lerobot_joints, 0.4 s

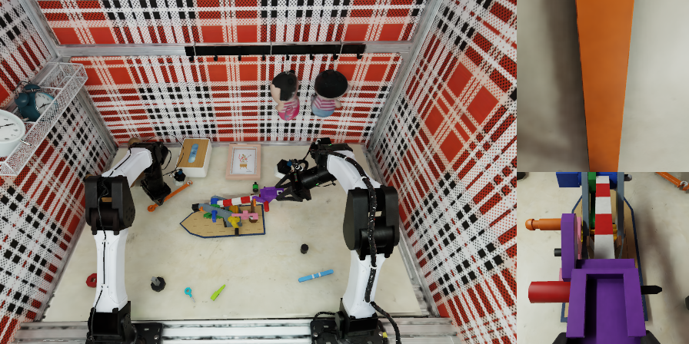R joints 5 114 93 -67 -56 -87, 372 -133 171, -4 83 -56, 100 5 0, 40. L joints -2 140 118 -76 -7 44, 443 308 22, -13 13 -98, -73 -69 1, 11. Camera -133 -64 879, 64 0 -77, -1 -100 -1
{"right_j1.pos": 5.4, "right_j2.pos": 113.5, "right_j3.pos": 93.0, "right_j4.pos": -67.1, "right_j5.pos": -56.0, "right_j6.pos": -87.0, "right_grip.pos": 42, "left_j1.pos": -2.1, "left_j2.pos": 139.6, "left_j3.pos": 117.9, "left_j4.pos": -75.6, "left_j5.pos": -6.8, "left_j6.pos": 43.7, "left_grip.pos": 12}

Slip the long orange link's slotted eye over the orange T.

{"right_j1.pos": 5.4, "right_j2.pos": 113.5, "right_j3.pos": 93.0, "right_j4.pos": -67.1, "right_j5.pos": -56.0, "right_j6.pos": -87.0, "right_grip.pos": 0, "left_j1.pos": -11.4, "left_j2.pos": 113.7, "left_j3.pos": 94.1, "left_j4.pos": -66.4, "left_j5.pos": -13.3, "left_j6.pos": 28.6, "left_grip.pos": 0}
